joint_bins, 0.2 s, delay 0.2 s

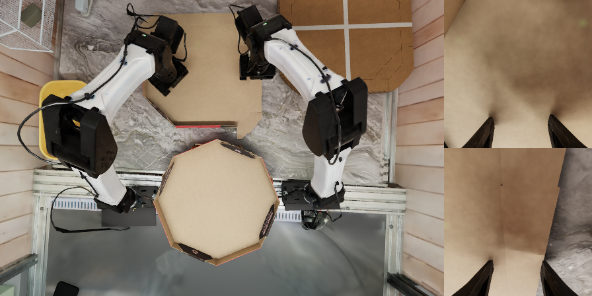R joints 25 130 103 -64 0 25, 388 -121 15, -3 -1 -100, 0 -100 1, 54. L joints -23 123 91 -58 0 -68, 372 143 16, 1 0 -100, 71 -71 1, 58. Camera 139 -13 739, 2 0 -100, -3 -100 0

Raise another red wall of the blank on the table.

134 135 142 114 142 135 133 128 128 128 128 128 128 163
